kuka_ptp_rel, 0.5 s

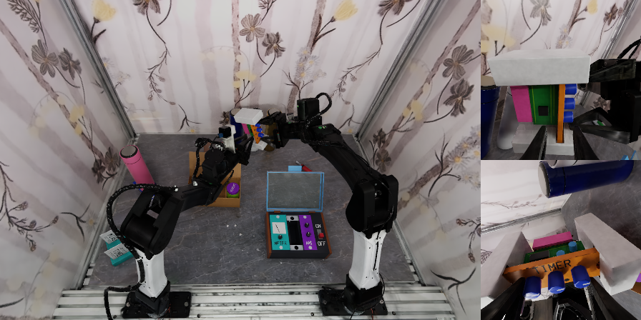R joints 16 118 110 -24 -42 78, 507 -33 276, 40 82 -40, -35 -27 -90, 66. L joints -27 108 62 53 8 -22, 475 19 262, 79 -60 11, -60 -72 34, 28. Camera -116 62 882, 62 -2 -78, -1 -100 1

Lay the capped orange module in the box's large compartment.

R: GRIP(55.0)
L: PTP_REL {A1 -0.12, A2 3.52, A3 5.30, A4 -1.78, A5 -0.10, A6 -0.04}
L: GRIP(26.5)
